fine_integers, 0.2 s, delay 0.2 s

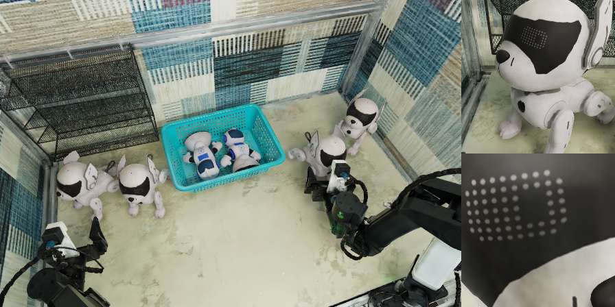R 362 -233 94, 94 -31 -11, -31 -95 -2, 91. L 406 469 117, 99 -7 -10, -7 -100 2, 91. Camera 35 182 823, 54 -19 -82, -32 -95 1
36211,-23333,9444,21776,-3699,19465,9099,40569,46921,11734,22849,-607,20588,9069

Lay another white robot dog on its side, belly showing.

35886,-22696,10545,23529,1660,21925,9218,40565,46918,11723,22853,-603,20580,9216
